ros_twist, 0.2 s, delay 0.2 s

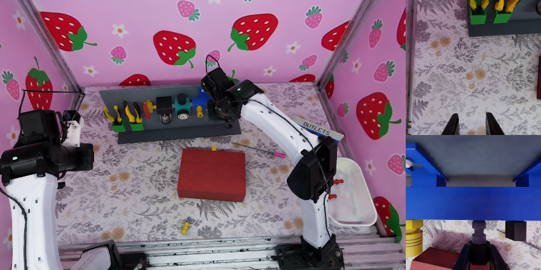R 440 -52 199, 53 3 -85, 5 -100 0, 21. L 252 344 263, 49 0 -87, -1 -100 -1, 26. Camera -90 42 874, 55 -4 -84, -5 -100 1

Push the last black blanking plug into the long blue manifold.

right_twist: {linear: {x: 0.014, y: 0.004, z: 0.001}, angular: {x: 0.01, y: 0.02, z: -0.01}}
right_gripper: {position: 0.000}
left_twist: {linear: {x: 0.000, y: 0.000, z: 0.000}, angular: {x: 0.00, y: 0.00, z: 0.00}}
left_gripper: {position: 0.027}
